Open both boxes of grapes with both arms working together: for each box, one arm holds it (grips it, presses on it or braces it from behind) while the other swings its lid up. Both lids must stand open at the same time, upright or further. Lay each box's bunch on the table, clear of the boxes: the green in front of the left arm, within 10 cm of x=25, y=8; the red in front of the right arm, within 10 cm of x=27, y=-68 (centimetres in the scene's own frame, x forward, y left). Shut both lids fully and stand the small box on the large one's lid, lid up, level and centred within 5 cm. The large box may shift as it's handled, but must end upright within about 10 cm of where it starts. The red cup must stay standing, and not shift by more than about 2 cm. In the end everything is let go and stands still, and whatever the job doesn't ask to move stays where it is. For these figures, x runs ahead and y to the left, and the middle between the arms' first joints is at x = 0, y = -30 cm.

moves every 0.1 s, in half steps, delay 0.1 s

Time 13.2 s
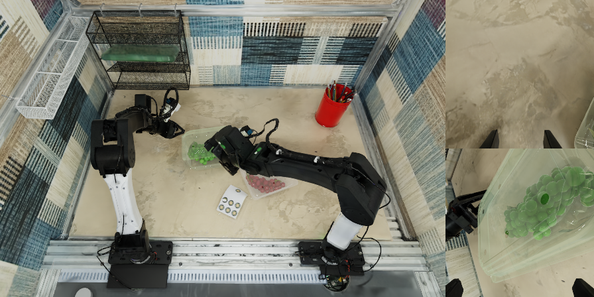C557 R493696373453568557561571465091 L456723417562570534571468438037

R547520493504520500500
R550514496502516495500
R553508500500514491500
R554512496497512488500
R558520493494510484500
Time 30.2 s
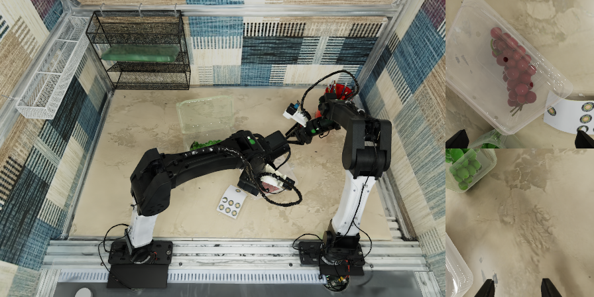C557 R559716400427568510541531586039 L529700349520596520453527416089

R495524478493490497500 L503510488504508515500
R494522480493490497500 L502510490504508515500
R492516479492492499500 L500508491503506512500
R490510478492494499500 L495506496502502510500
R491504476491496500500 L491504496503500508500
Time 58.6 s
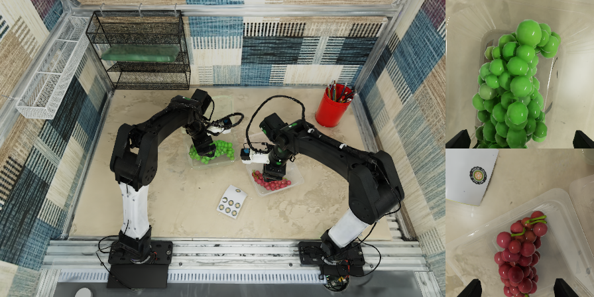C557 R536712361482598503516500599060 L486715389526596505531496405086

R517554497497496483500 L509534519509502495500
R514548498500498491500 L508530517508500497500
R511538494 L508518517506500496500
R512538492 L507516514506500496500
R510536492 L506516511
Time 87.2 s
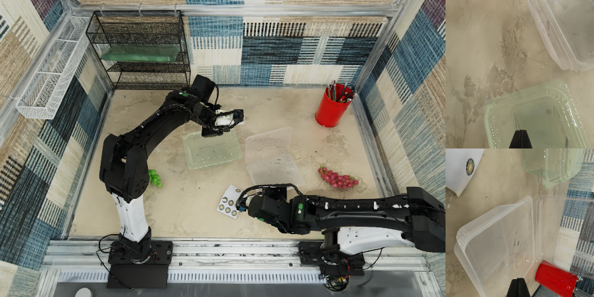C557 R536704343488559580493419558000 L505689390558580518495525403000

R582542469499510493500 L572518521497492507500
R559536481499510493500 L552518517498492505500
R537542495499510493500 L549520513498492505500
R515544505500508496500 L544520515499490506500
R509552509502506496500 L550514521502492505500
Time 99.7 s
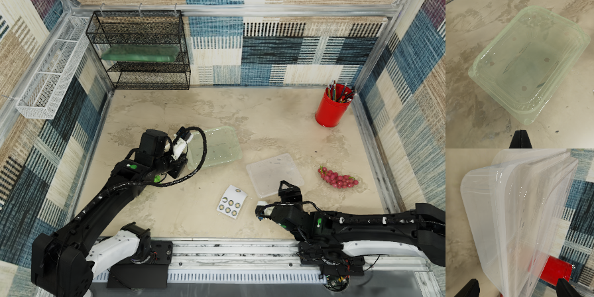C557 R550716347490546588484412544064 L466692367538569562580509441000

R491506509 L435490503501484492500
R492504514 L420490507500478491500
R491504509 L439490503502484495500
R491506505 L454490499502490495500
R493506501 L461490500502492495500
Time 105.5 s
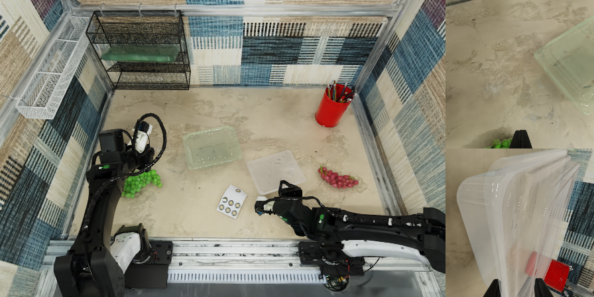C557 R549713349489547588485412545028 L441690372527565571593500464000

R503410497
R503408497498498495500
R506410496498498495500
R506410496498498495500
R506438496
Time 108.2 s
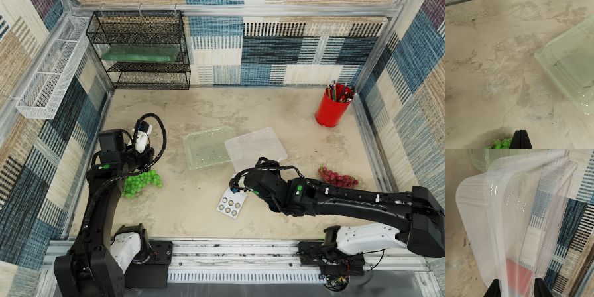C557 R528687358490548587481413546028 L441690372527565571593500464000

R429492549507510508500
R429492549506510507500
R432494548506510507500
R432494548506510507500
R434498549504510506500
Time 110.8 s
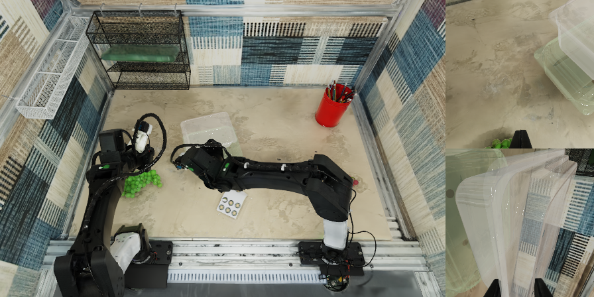C557 R489690377493544589488411543028 L441690372527565571593500464000

R512528508
R509518504
R504504502
R503504499
R503504499
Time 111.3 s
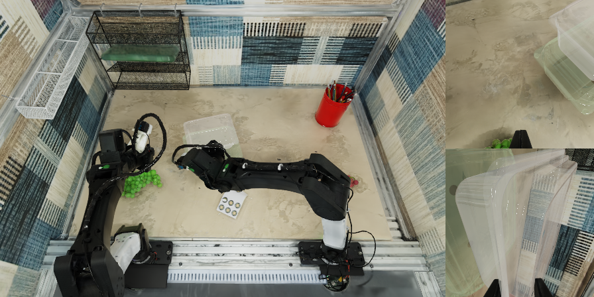C557 R491693378495544590489411543028 L441690372527565571593500464000

hold
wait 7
R503502499499500497540
R503502499501500498540
R500500500501500498535
R497498501500500500514
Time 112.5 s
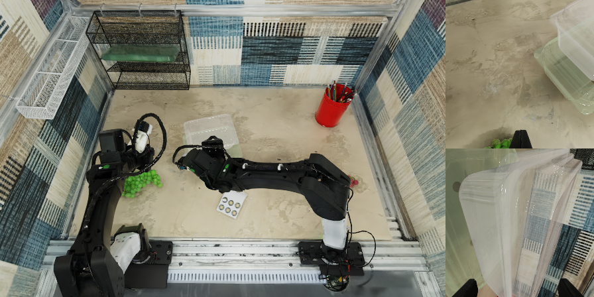C557 R491694378496545589488411544067 L441690372527565571593500464000

R496494500501498503507
R496494500
R496492500
R496492500
R496494500
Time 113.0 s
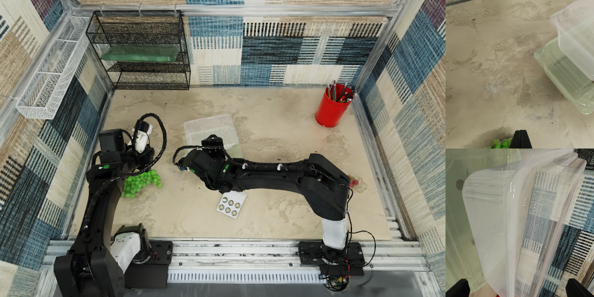C557 R492694378496545589487411544080 L441690372527565571593500464000

R496494500
R501490483
R507488466
R512482450
R515470439
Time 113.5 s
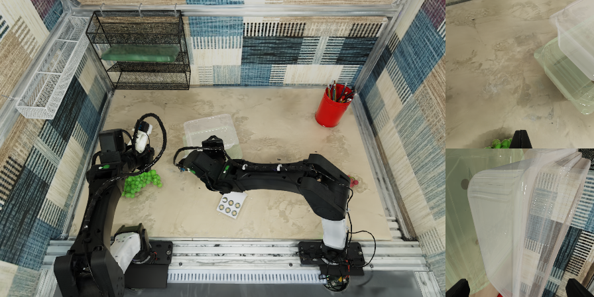C557 R492696377496545589486411544080 L441690372527565571593500464000

R522462437
R534462441502498505500
R554466443501490503500
R563468448499482502500
R558466454498476504500
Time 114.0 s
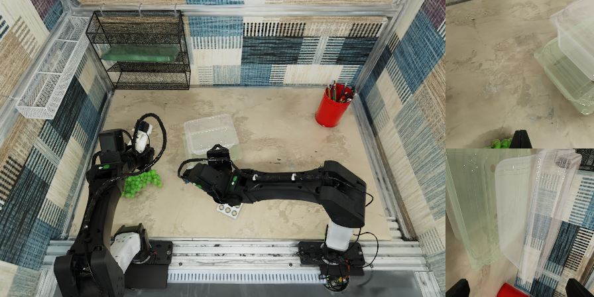C557 R498692366493545589485411544080 L441690372527565571593500464000

R525466470499480508500
R512474475499480508500
R507484475498480505500
R514490474497480503500
R512484475496480505500
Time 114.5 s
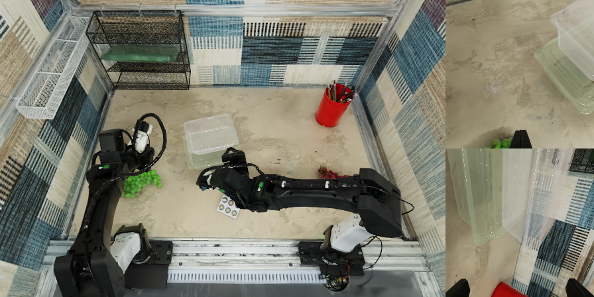C557 R507689361484545588481411542080 L441690372527565571593500464000

R505480478497484507500
R504484482498486505500
R506488483498486505500
R506490483498486505500
R507488484498486505500
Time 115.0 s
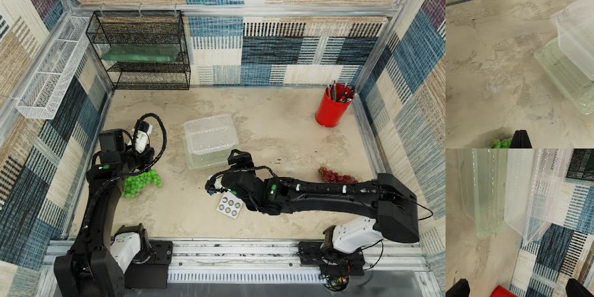C557 R510687358478546586479412542080 L441690372527565571593500464000

R501488487498490505500
R496490489498492505500
R494494493498494504500
R494494493498494504500
R494494493498494504500
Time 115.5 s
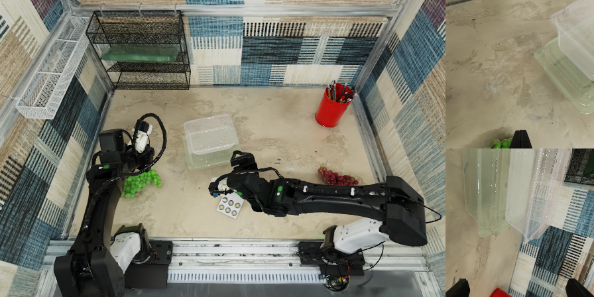C557 R511687357475546585478412541080 L441690372527565571593500464000

R494494493498496505500
R496494494498496504500
R497494497
R499496497
hold
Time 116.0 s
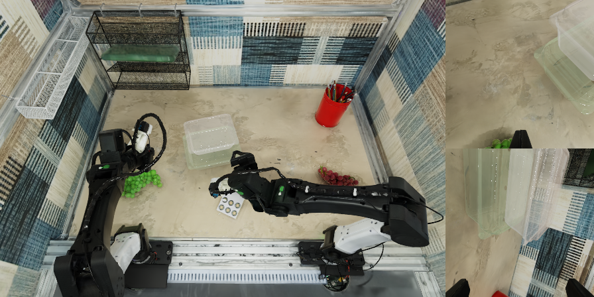C557 R510686356473546584479412542080 L441690372527565571593500464000

hold
hold
L500500500500498500540
L500500500500498500540
L500500500500500500540
L500500500500498500540
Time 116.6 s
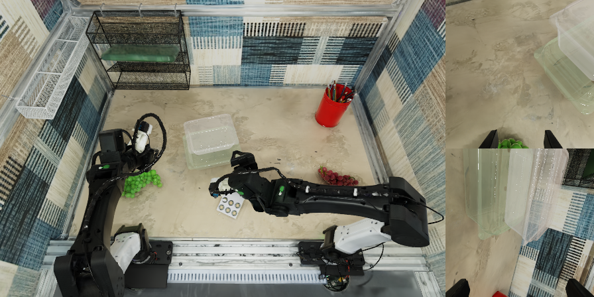C557 R510686356472546584479412542080 L441690372527565571593500464043

L500500500500498500540
L500500500500500500523
L497500501499498502508
hold
hold
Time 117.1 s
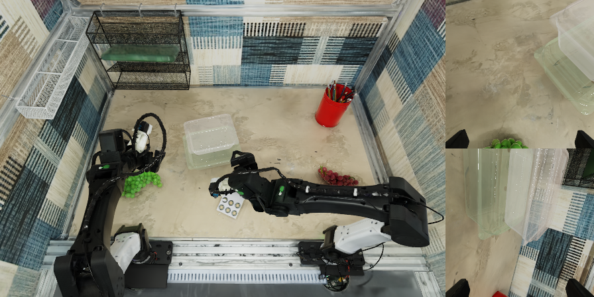C557 R510686356472546584479412542080 L440690372527565571593499465089

hold
hold
hold
hold
hold
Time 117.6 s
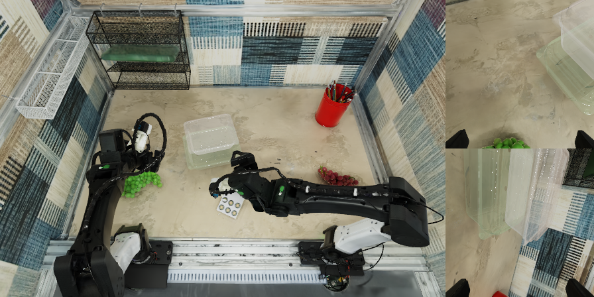C557 R510686356472547584478412542080 L440690372526566571594500465089

hold
hold
hold
hold
hold
hold
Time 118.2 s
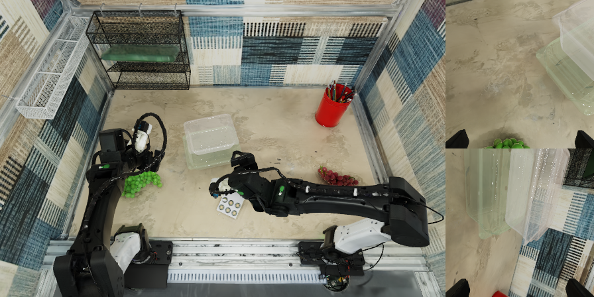C557 R511686356473547584478412542080 L440690372526565571594500465089

hold
hold
hold
hold
hold
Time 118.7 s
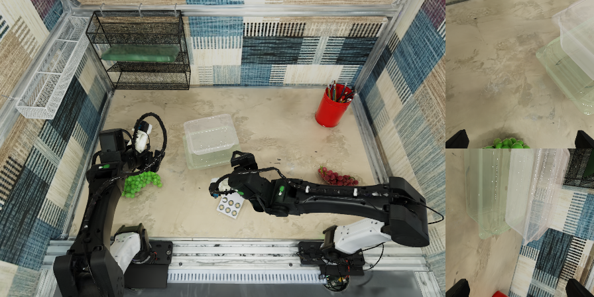C557 R511686356473547584478412542080 L440690372526566571594500465089

hold
hold
hold
hold
hold
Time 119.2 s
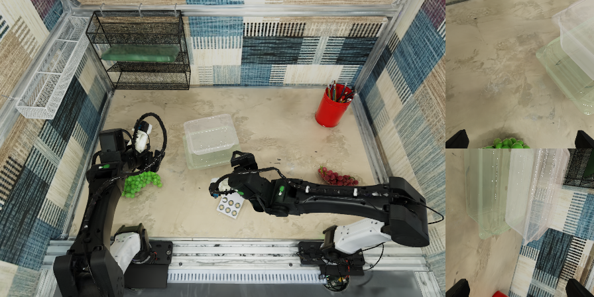C557 R511686356473547584478412542080 L440690372526566571594500465089

done
